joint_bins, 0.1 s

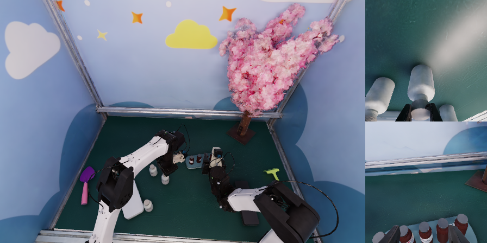R joints 38 95 29 54 33 12, 383 -142 143, 98 2 -19, 0 -99 -10, 54. L joints -35 126 109 -79 -2 18, 324 78 83, -8 10 -99, -81 -59 1, 22. Camera -56 -1 860, 68 0 -73, -1 -100 0

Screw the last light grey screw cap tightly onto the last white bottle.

124 125 127 127 126 128 151 128 128 128 128 128 128 0
